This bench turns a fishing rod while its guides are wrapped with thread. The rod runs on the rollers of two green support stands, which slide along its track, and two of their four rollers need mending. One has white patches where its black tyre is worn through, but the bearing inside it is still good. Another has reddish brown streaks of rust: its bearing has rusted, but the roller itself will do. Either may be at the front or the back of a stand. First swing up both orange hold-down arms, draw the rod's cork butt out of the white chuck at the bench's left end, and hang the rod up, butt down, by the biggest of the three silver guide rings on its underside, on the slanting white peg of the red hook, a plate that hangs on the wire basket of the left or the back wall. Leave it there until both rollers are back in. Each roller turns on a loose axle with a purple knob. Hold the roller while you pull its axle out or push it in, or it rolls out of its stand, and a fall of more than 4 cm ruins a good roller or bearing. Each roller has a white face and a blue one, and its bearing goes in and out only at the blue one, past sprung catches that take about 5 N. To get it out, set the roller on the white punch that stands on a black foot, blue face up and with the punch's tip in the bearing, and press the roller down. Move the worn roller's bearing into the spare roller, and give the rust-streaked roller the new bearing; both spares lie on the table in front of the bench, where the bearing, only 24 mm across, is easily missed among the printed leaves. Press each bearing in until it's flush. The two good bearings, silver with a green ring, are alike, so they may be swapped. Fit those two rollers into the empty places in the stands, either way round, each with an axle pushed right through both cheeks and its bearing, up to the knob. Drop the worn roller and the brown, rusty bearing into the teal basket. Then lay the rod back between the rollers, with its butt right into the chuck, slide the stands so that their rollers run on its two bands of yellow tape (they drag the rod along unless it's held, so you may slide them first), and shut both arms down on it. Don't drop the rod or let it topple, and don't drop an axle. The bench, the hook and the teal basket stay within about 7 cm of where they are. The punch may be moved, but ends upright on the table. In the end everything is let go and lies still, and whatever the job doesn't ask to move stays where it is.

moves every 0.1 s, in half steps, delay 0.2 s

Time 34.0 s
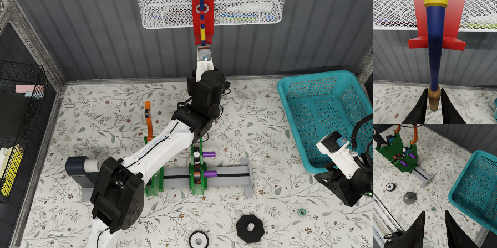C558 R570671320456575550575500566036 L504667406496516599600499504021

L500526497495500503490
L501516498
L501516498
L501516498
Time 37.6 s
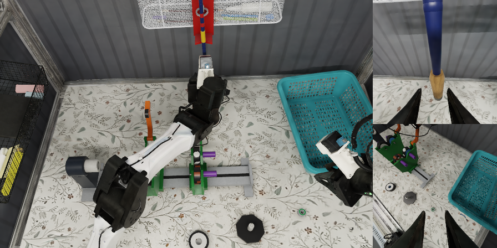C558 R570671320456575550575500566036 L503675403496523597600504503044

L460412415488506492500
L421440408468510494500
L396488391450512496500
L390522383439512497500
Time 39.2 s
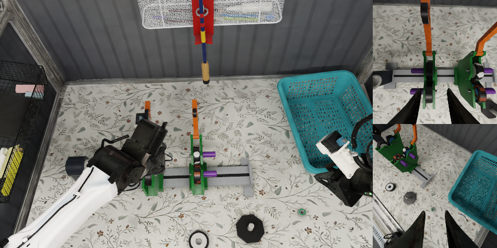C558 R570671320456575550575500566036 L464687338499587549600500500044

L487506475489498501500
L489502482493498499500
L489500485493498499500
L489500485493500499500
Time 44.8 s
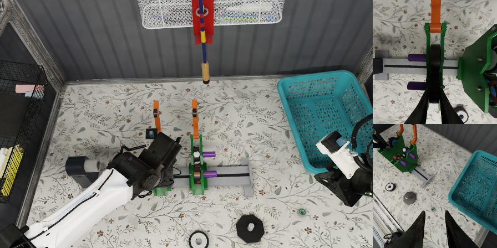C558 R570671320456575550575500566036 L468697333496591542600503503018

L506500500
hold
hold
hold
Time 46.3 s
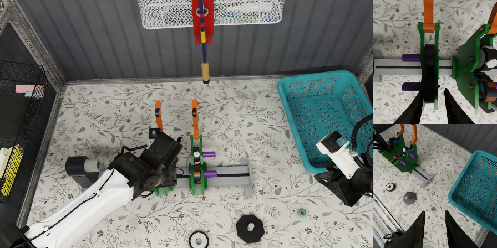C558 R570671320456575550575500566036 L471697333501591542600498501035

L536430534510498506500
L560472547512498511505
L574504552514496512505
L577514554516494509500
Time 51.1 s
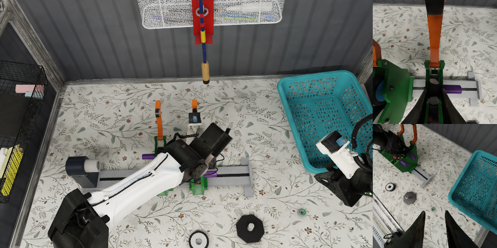C558 R570671320456575550575500566036 L496698349498582557600501502020

L500498500500500500494
L500498500500500500495
L500496500500500500495
R484510521484516521500 L500498500500500500507
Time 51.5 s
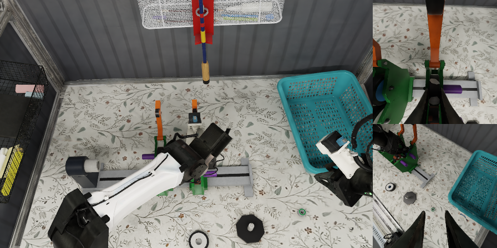C558 R570671320456575550575500566036 L496698349498582557600501502018

R470520543469534539500 L500498500
R451530566450556560500
R440530578440570572500
R430528580432580578500
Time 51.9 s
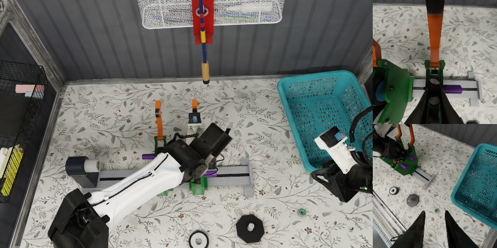C558 R567675324452576544581518556036 L496698349498582557600501502018

R427530580426586582500
R419532575420586579500
R414534571414586577500
R408542560409584574500 L514496502
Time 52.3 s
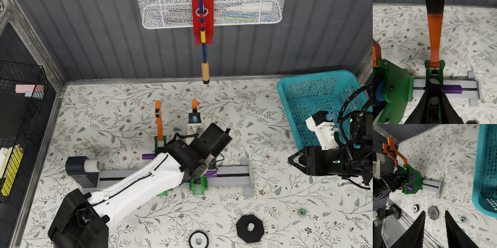C558 R554683337441572536577563502036 L496698349498582557600501502018

R404544555404582570500 L530496502
R407544546405578563500 L544496504
R408544539406574559500 L554500505
R416542530411566550500 L567500505502502491500
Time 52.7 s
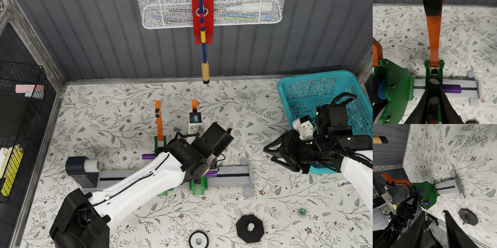C558 R539691344431567527546569444036 L497697349494583556600505503018

R421540524417560544500 L573500505504504490500
R435532517429550536500 L568500504504502490500
R444526512440542530500 L564502503504502490500
R465512509460528521500 L553502504502502491500
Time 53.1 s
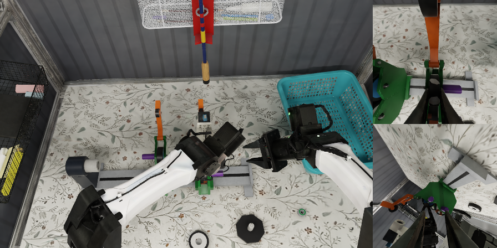C558 R529697346426564522517549414036 L502697349494583556600506502018

R481508507477518514500 L541502504502502491500
R492506503488510508500 L534502503501502490500
R494506500493504505500 L530502502501502490500
R494508498 L530502502502502491500
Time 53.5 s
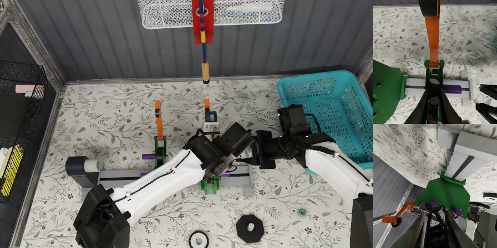C558 R525698348423561522502536407036 L505697349494582556600505503018

R495510496 L530502502502504491500
R495510496 L529502504502504491500
R498510496 L526502504502504491500
R498506496 L521502503501502493500
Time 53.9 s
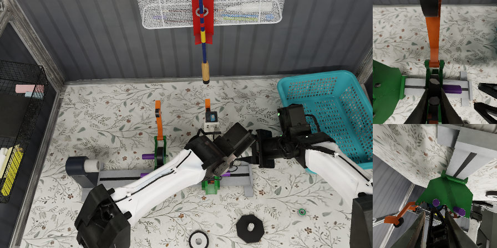C558 R525698348423560521501535406036 L506697349494582557600505503018

L517502504501502493500
L510500504
L505500504
hold
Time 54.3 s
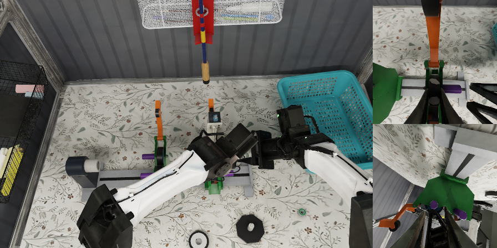C558 R524699348423560521501534406036 L509697349497582557600502502018

hold
hold
L496500502
L496500502
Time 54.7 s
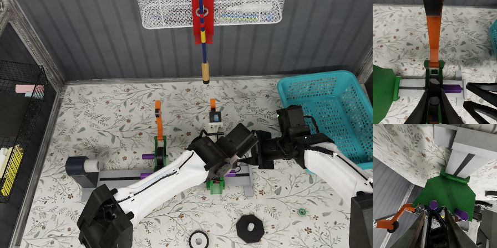C558 R524699347423560521501534406036 L509697349498582557600501501018

L496500502
L496500502
L496500502
L496500502
R489504506 L497500500500500500509
R478506513 L496498499
R472518510498500499495 L496498499
R475526510498502499495 L496498499
R478518516 L497498497
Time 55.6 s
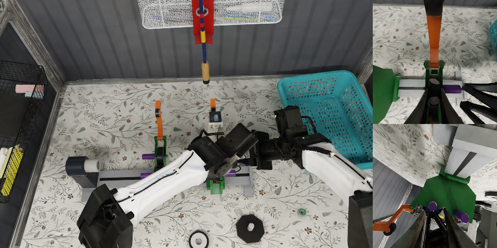C558 R522701347422560518504533406034 L509697349498582557600501501018

R481516518501506498500 L497498497
R490510518501506498500 L497498497
R498502517501508498500 L497496497
R502500515503508497500 L497496497
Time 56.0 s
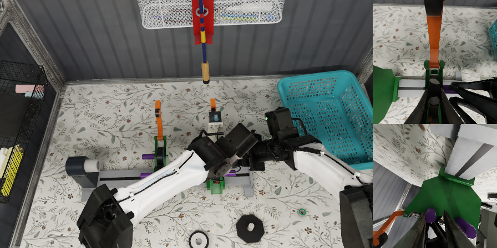C558 R518703348422560518504534406032 L509698349498582557600501501018

R504498514503508497500 L497498497
R505500512501506496500 L497496497
R505500510500506497500 L497496497
R505500510500506497495 L497498497
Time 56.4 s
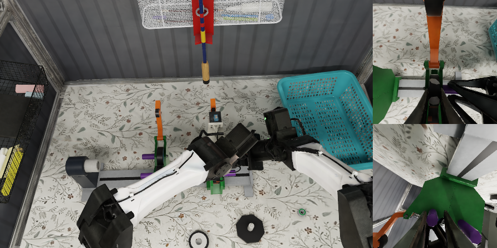C558 R517703348422559519503534406032 L509698349499582557600501501018

R505500510500506497495 L497498497
R503500508500504497495 L497498497
R502498507501502498495 L497498497
R500496506501502498495 L497498497
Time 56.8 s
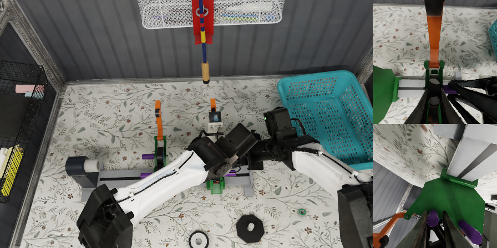C558 R518704349423560520502534406027 L509698349499582557600501501018

R500496506500502500495
R500496503502500501495
R500496503502500501495
R499496502502500501495
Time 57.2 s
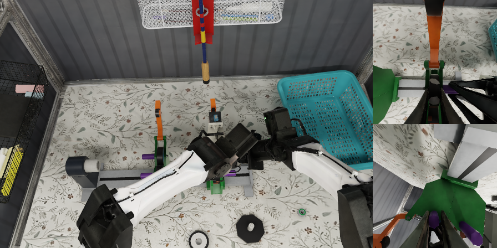C558 R518704349423561521501534406019 L509698349499582557600501501018

R500496500500498500495
R500498500500498500495
R500498500500498500495
R511498499500500500509
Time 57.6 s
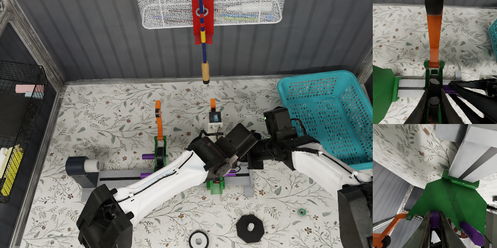C558 R518703350423561521501534406017 L509698349499582557600501501018

R521500500
R527500500
R533498499
R530498499
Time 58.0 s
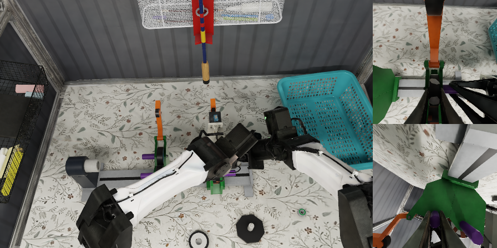C558 R520704350423561521502534406017 L509697349499582557600500501018

R527498500
R520498499
R514498499
R510498498
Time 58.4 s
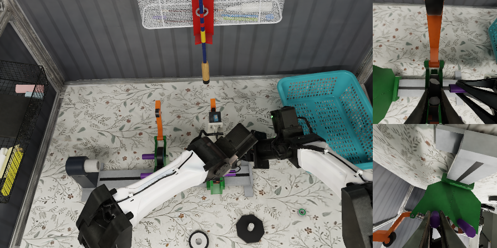C558 R523704350423561520502534406017 L509697349499582557600500501018

R508498497
R507498498
R507498498
R507498498
R507498498
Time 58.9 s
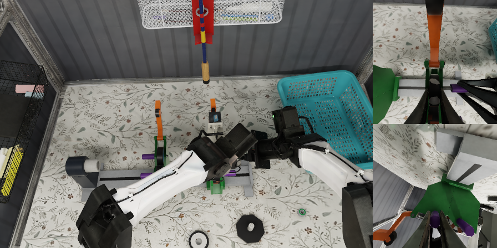C558 R523704350423561520502534406017 L509697349499582557600501501018

R504498498
hold
hold
hold
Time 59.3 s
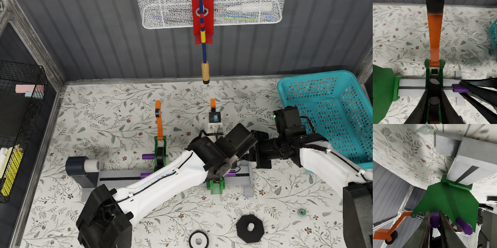C558 R524704350423561520502533406017 L509698349499582557600501501018

hold
R507496501502500501505
R513496501
R516496500
R511496499
R506498500
R501498498
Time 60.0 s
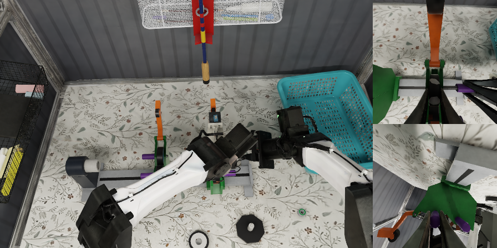C558 R526704350424561521501533406017 L509698349499582557600501501018

hold
hold
hold
hold
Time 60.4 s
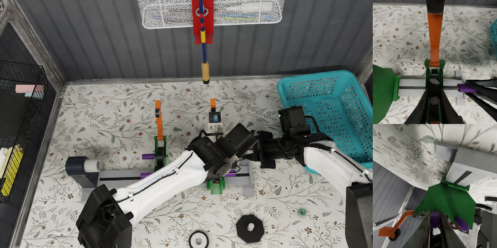C558 R527704350424561521502534406017 L509698349499582557600501501018

L503486503500500500505
L505474504
R494498498 L505466504
R488498495 L503472503
R490498496 L503480500
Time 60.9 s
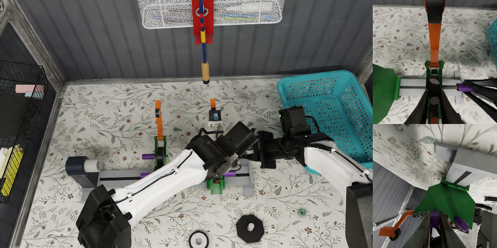C558 R527704350423561521501534406017 L509693349499582558600500501018

R491498498 L503482500
R494498500 L501484498
R493498499 L501488496
R493498499 L501500496
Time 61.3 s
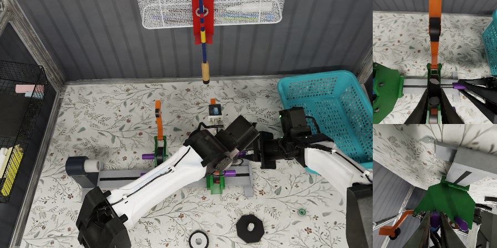C558 R527704350423561521501534406017 L509688349499581558600500501018

R493498499 L501506496
R487500499 L503510497
R480500499500498500500 L504510498
R476500497 L506508500
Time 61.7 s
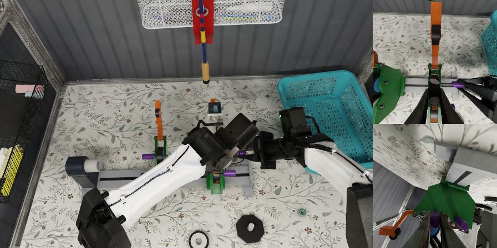C558 R527704350423560521501534406017 L509687349499582558600501501018

R474500499 L506508500
R480500499 L506510500
R484500500 L504514498
R489498501 L504514498
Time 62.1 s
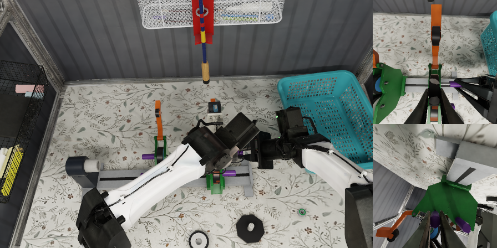C558 R524704350423561521501534406017 L509686349499581558600500501018

R490500499 L504514498
R490500499 L503514500
R490500499 L503512500
R492500501 L503508500
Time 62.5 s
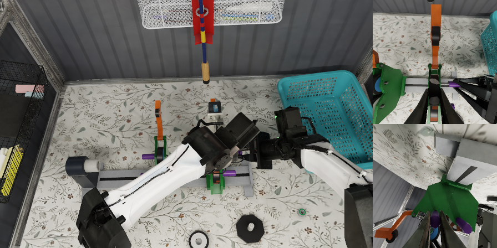C558 R524704350423561521501534406017 L509687349499582558600501501018

R494500500
R494500500
R494500500
R497500500
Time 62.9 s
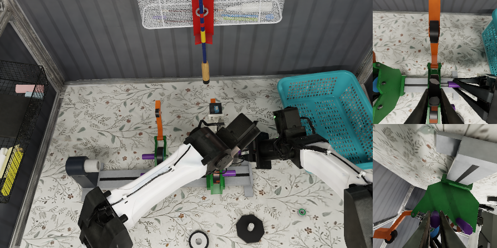C558 R523703350424561521502535406017 L509688349499582557600501501018

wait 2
R498508499497500500514 L502488501
R500518494494500500513 L503476503
R503524497496502499522 L503466503
R510528501497504497513 L498466499
R513522506498506496507 L491472476503498503500
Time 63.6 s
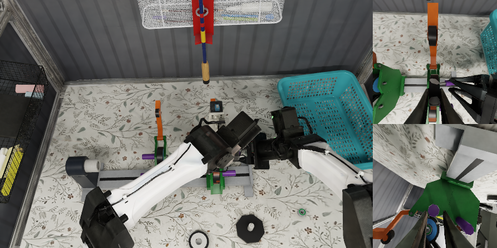C558 R521703349422560519503534406035 L511684350500582558600499501018

R512514508500506497500 L487476457505496504500
R537494506501506496500 L498474429518492497500
R561472503503506497500 L507456410532486488500
R575462499505506497500 L532448421546480471500
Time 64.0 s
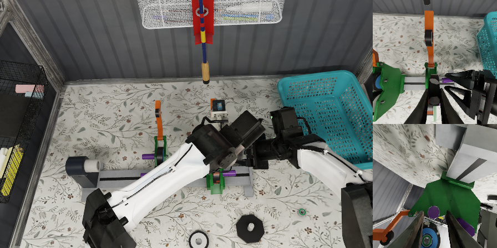C558 R521703349422559519503534406041 L512685344498582557600501501018

R584454499510508495500 L556454442552476458500
R576456489511506494506 L562484475547474459500
R568466483512504492506 L555502498541474462500
R568470483512504492508 L549502511537476463500
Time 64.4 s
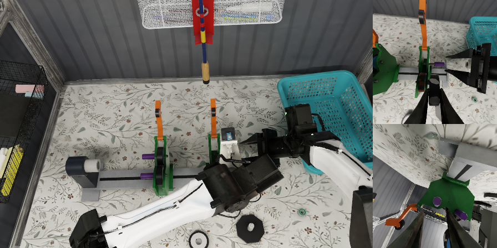C558 R531698349422558522501536407044 L521683329505571570599490503018

R571470482515504492505 L545512515532478467500
R574468477516502490509 L541512514528480471500
R575466472520500489507 L539506510524484473500
R572458457527492487516 L522494511520486480500
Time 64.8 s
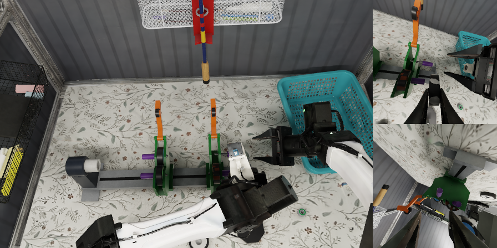C558 R539691348423557528500544410054 L529686329509560579596473509018

R567452444534484485513 L505490512515490489500
R526466422537460485517 L494492513512490495500
R482482405539438483511 L491494511510492498500
R460508412526438488506 L489498509507494501500
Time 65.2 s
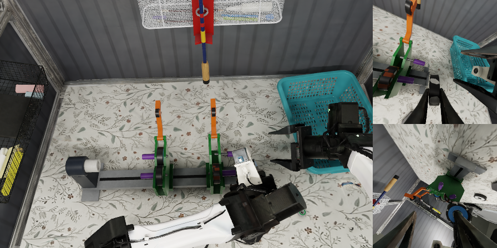C558 R548682341423556531512560421077 L533686329512555583593464511018

R455520424518444492500 L488500508507494501500
R477518451510466495500 L489500506506496502500
R495516472504482495500 L492498506
R509516487501494496500 L496494505
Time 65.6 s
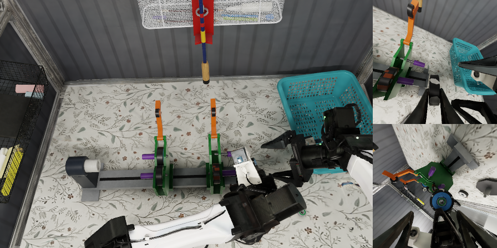C558 R540682331418555515533567433080 L532686330510553584593465512018

R509514492 L499494502
R510514495
R510514495
R510512495
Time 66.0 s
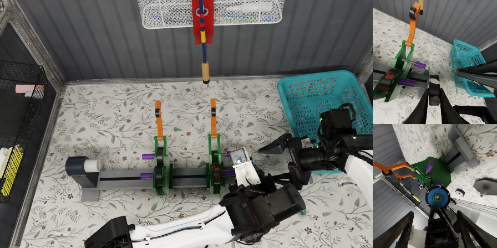C558 R540683331418555514535568435080 L532686330509552585593464512018

R507512495
R507512495
R507512498
R507510498
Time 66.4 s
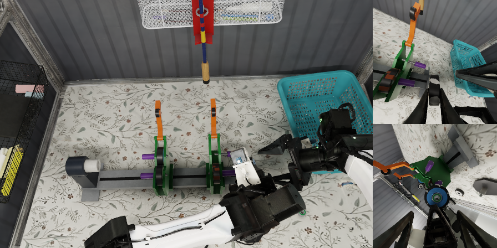C558 R540683330418555513535567435080 L532686330509552585593464512018

R504506501
R504504501
hold
hold
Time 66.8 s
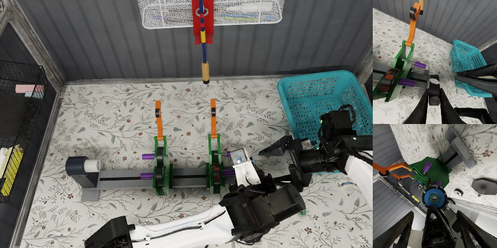C558 R541684330418556513535566434080 L532686330509552585593464512018

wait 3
R492510503
R483522507497500500500
R476528509
R471526512
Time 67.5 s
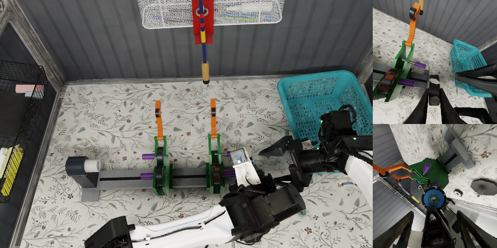C558 R541686330419557513535565433080 L532686330509552585593465512018

R468518512
R467514514
R470512513
R470514513
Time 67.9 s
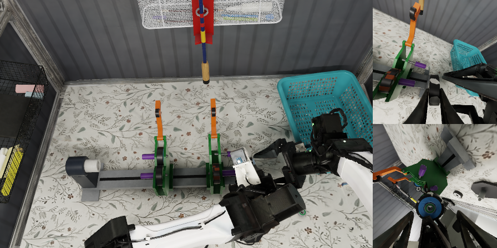C558 R537690331419557512536564432080 L532686330509552585593465512018

R478504513
R485494514506502502500
R492490512506502502500
R492492509
